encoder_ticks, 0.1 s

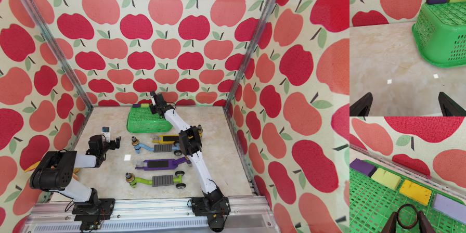R joints 29 146 136 -25 0 -1, 598 32 137, 71 40 -58, 49 -87 0, 27. L joints 1 90 22 42 4 4, 383 292 63, 89 -8 -45, -10 -100 -2, 89. Camera -142 -90 879, 66 -3 -75, -2 -100 2
2380,3711,3597,1761,2044,2041,27,2055,3077,2296,2523,2094,2096,89

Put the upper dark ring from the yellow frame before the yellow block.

2383,3716,3592,1770,2048,2043,17,2055,3077,2296,2523,2094,2096,89
